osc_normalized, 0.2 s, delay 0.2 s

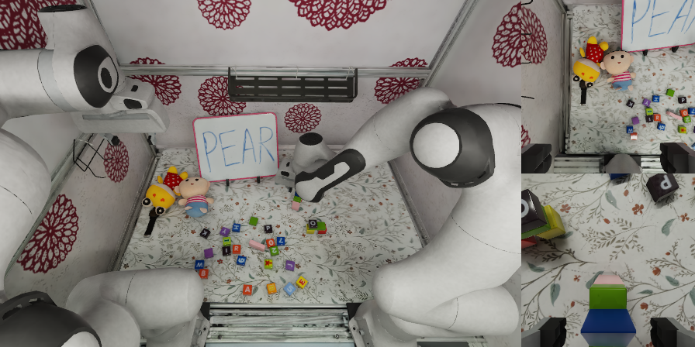R 436 -95 93, 0 0 -100, 35 94 0, 60. L 331 374 466, 0 0 -100, 1 -100 0, 78. Camera -125 62 888, 64 -1 -77, 0 -100 0

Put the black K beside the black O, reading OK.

[-0.030, -0.020, 0.077, -0.014, 0.014, 0.003, -0.52, 0.000, 0.000, 0.000, 0.000, 0.000, 0.000, -1.00]
